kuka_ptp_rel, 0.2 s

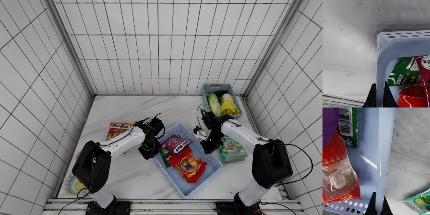R joints 20 97 70 -67 -8 -16, 259 -185 73, -11 11 -99, 58 -80 -16, 5. L joints -37 97 69 -59 8 -73, 237 100 76, -3 -15 -99, 58 -80 11, 6. Camera -126 55 890, 65 0 -76, 0 -100 0

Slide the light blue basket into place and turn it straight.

R: PTP_REL {A1 1.94, A2 -0.29, A3 -0.32, A4 0.71, A5 -0.05, A6 6.64}
R: GRIP(0.0)
L: PTP_REL {A1 3.64, A2 3.85, A3 4.61, A4 -2.39, A5 0.74, A6 8.65}
L: GRIP(0.0)
